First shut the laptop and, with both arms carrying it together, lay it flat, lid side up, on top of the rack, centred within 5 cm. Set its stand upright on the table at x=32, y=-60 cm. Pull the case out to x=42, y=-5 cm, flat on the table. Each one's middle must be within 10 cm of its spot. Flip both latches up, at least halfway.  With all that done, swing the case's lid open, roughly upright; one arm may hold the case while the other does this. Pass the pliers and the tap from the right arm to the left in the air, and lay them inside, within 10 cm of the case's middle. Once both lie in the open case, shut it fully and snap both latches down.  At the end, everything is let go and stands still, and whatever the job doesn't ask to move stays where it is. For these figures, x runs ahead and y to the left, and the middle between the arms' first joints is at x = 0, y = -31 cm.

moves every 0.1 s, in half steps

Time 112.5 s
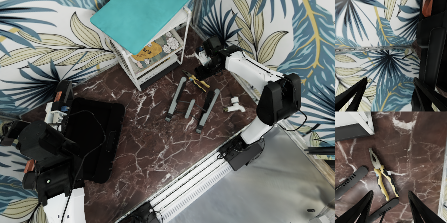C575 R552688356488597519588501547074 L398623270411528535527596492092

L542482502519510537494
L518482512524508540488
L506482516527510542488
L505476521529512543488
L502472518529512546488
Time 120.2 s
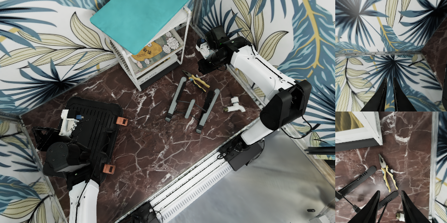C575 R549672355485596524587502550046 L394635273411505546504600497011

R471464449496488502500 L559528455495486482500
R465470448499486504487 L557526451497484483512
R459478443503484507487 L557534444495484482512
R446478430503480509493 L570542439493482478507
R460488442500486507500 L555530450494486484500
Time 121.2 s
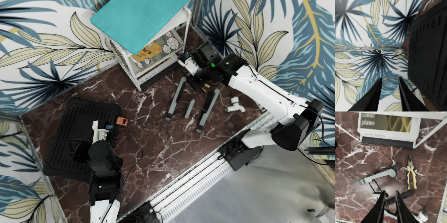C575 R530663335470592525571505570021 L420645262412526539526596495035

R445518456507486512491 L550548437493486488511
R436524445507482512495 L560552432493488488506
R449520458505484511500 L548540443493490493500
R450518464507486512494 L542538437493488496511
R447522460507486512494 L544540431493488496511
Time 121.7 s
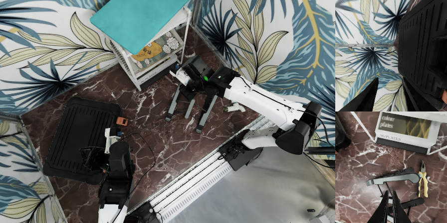C575 R520666326462589524562506578009 L431653256413534536534594494050

R437526446507482512500 L556542424495490497507
R449520458505486511500 L539532435496490499500
R450520464507486512494 L530534431494490501514
R446524462507486512494 L528536430495490504513
R438530449507482512500 L535542427494492506507
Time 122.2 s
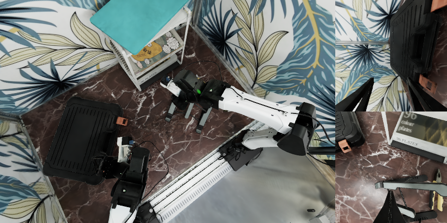C575 R509669316453586521550507586000 L442660248415539536540591494066

R449524458506486509500 L526532440493494507500
R447528464506486509500 L517540442492492509517
R442536464504486508500 L518546445494492508517
R434548451504480508500 L526556443493494510509
R449548461502486504500 L518540452493496510500
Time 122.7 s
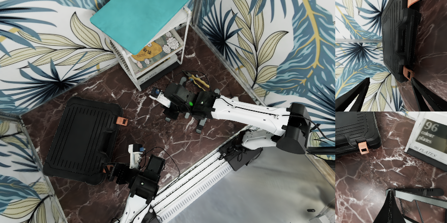C575 R497671306444581517538507592000 L450671242416542533542590492083

R450546464504486505500 L506542451496494509511
R444542462506484506500 L500550450499494509511
R432546450506480509500 L504568447495494511506
R449546461505484503500 L502550458495498511500
R448544463507484504500 L486542471497498508500
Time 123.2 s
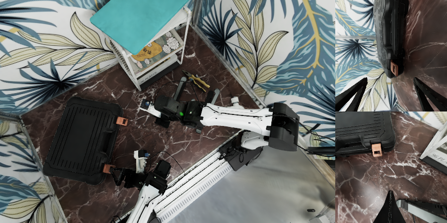C575 R487676297439578512527507596000 L453682236414540530540591493093

R445542460507482507500 L470540480
R436542452507478507500 L466546487
R447536460506482506500 L471534493497502508500
R449528468507484507500 L486514500497506508500
R450516474506486509500 L493500500496506509500
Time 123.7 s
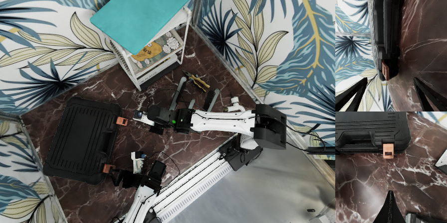C575 R479682290436577507517505598000 L449690235414542529543590496093

R448512473506486509500 L492496494495506511500
R455514474504488508500 L489494488492504512500
R464516478506490506500 L487494487491504513500
R469518482504490505500 L487492484491504513500
R472516484504492505500 L487492487492504512500
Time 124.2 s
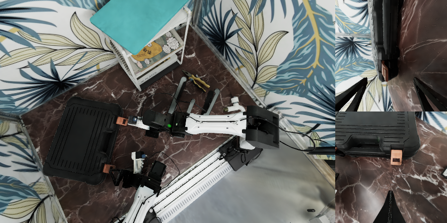C575 R473683286433574505511503599000 L449691234414541530541591494093

R472516484502492504500 L491492492494502508500
R472516484502492504500 L495492497498502506500
R471516483503492502500 L498492499
R477516484503492502500 L498494499
R483516489502494501500 L501498498
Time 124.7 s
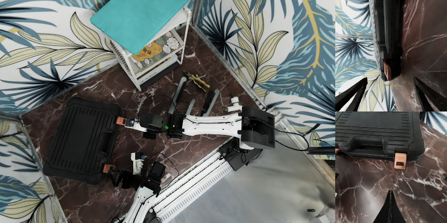C575 R470683284432573504508502600000 L448689234413538531538592493093

R488516492
R489516495
R489516495
R489516495
R492514494
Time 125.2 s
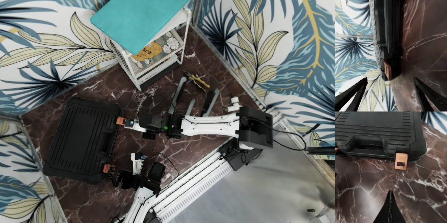C575 R469685284432573504507502600000 L448689234413538530538592492093

R493506496
R495500497
R497496498
hold
hold
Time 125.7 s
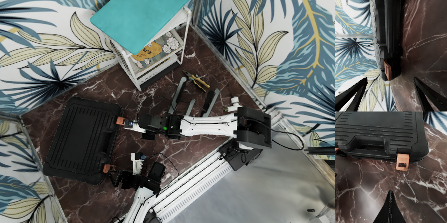C575 R468685283431573503506502600000 L448689234413538530538592493093

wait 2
L473500504
L448498509
L434488516
L439476534503506499500
L465456542503512499500
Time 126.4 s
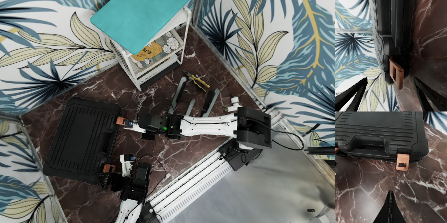C575 R468685283431573503506502600000 L437689230411538525538592493093

L485440543503514499500
L502438537503514499500
L503444531501510498500
L499436523499506497500
L494414520
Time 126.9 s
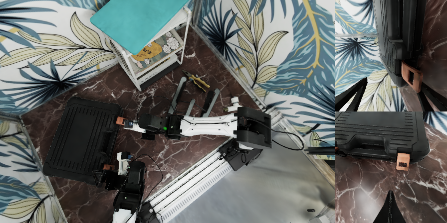C575 R468685283431573503506502600000 L435680234413540529538592488093

L486392522507502500500
L478380522511502502500
L481396521511500502500
L476392522511500505500
L470388523511500505500
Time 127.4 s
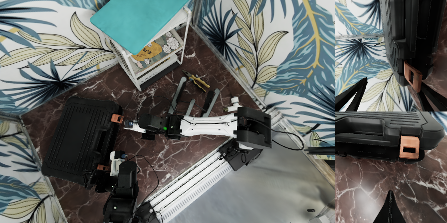C575 R468685283431573503506502600000 L432667234414543528540590484093

L470394523516500506500
L463386523518500505500
L459384525518500505500
L461390527518500505500
R476502486 L458388527520502506500
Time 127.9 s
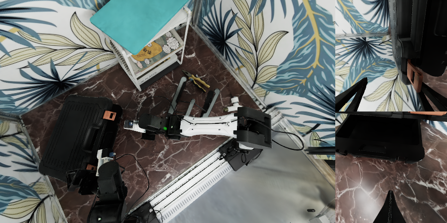C575 R468685283432573503506502600000 L425654235414544526541590484093

R448502470 L457392529520504506500
R433502460 L454390529520502506500
R431506459 L453388531520502509500
R437510465499506497500 L452392533520504509500
R438510470501508496500 L454400532520504509500
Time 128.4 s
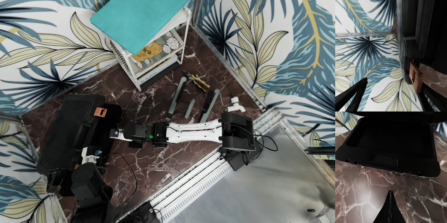C575 R453684273430572500502502600000 L417643237414545525542589483093

R438514470501508496500 L452402533522504510500
R437516468501508496500 L452400533522504510500
R444518472501508496500 L454402532524504511500
R443530477502508494500 L449398533525504512500
R445542482502508494500 L447396532525504512500
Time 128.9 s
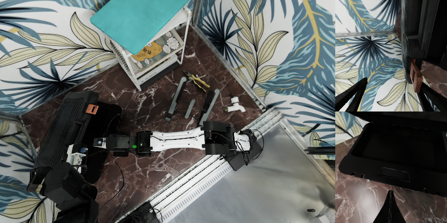C575 R439685265430571501503502600000 L409637238415547525544588482093

R450556493502506494500 L444398533527504513500
R461568498500506493500 L447398532526504515500
R482570505500506493500 L450402531526506515500
R494564508501506496500 L449402533525504517500
R502542508 L447402532525504517500
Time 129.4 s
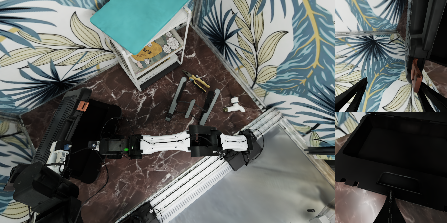C575 R432693263430572501504502600000 L401632240416549524545587482093

R503538509 L447402532527504518500
R506538509501504496500 L440402532527506518500
R509538508502504494500 L436402531525506519500
R510538507502504494500 L424400534524504518500
R512538508502504494500 L416402535523504520500
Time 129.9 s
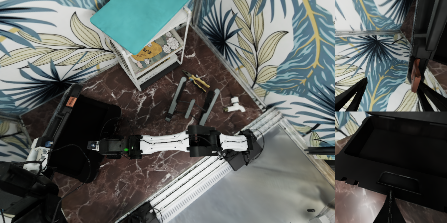C575 R431693263429571501504502600000 L392627242416549525546587483093

R512536508500504493500 L413406536523504520500
R514536507501504491500 L422414534521506519500
R514536507502504489500 L439422529521506519500
R516534506502502489500 L446428526518506519500
R517534507501502488500 L452432525517506518500
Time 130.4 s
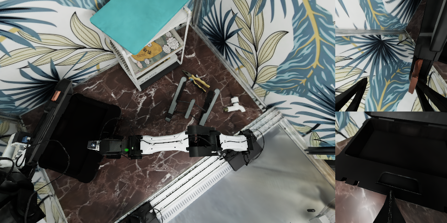C575 R430693263428569502505502600000 L380621245416548526546588485093

R516534506501502488500 L450432524517504518500
R516534506501502488500 L453436524517504518500
R517534504501502488500 L464440522517504518500
R517534504501500488500 L468444519517504518500
R516534506501500488500 L465444520517504518500
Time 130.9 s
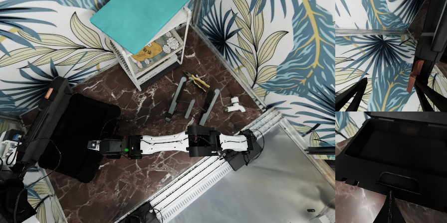C575 R430693263428569502505503600000 L376620246416548527545588486093

R517534504502500489500 L461442519517504518500
R517534504502500489500 L459442521517504518500
R517534504501500488500 L463442519517504518500
R518534505502500487500 L471444519515504517500
R518534505502500487500 L474444517515504517500
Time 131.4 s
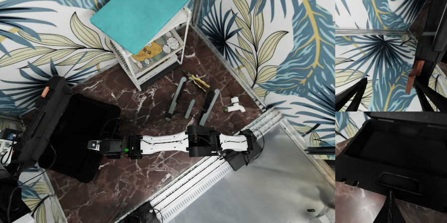C575 R430693263427569502506502600000 L373619247416547527545588486093

R515530503501500488500 L477444516515504517500
R516530501501500488500 L480446515515504517500
R515530503501500488500 L480446515515504517500
R515530503501500488500 L483448515515502517500
R517532504501500488500 L486448514515502517500
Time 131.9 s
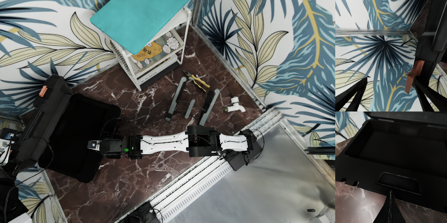C575 R430693263427569502506502600000 L372619247416547528545588486093

R516530501501500488500 L489450512515502517500
R516530501501500488500 L491452511514502514500
R516530501501500488500 L493456510513500513500
R517530504501500488500 L497464508512500511500
R517530504501500488500 L499480504507500507500
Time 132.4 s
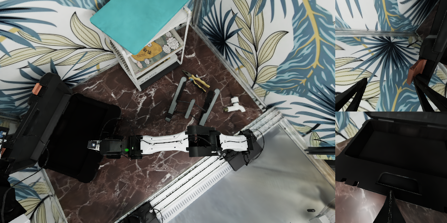C575 R430693263427569502506502600000 L370613249413540531539592491093

R517530504501500488500 L503494502
R516532501501500488500 L506504499
R516530501501500488500 L507508497
R516530501501500488500 L505510496
R517530504501500488500 L506510494
R517530504501500488500 L506510494
